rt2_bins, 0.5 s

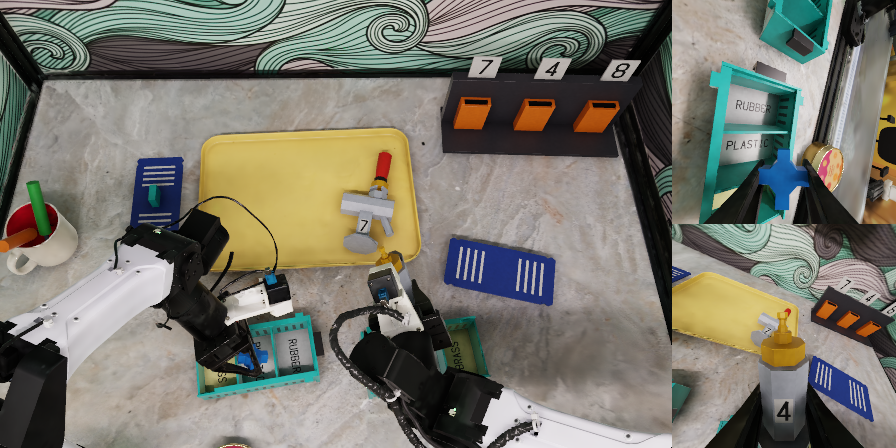R 260 -91 136, 90 3 -43, 19 -93 33, 40. L 180 119 80, -38 -51 -77, -78 -27 56, 41. Camera 3 2 901, 43 -1 -90, 0 -100 0

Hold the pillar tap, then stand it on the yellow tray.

0 128 128 128 128 128 128 255 127 128 119 127 128 126 255
